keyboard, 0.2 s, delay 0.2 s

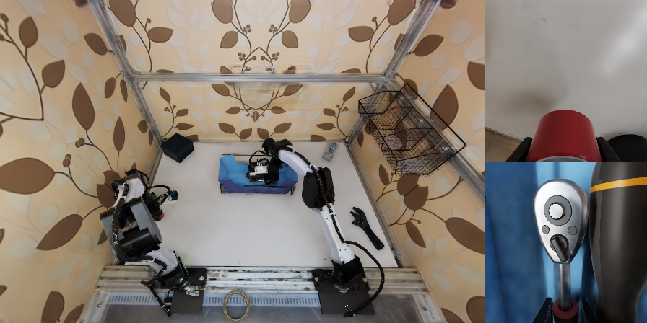R 120 854 569, -21 97 -7, 4 8 100, 19. L -376 808 370, -1 100 0, 50 1 -86, 48. Camera 880, 0 77 63, 100 0 0

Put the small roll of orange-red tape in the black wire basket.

R> x19 L> x18
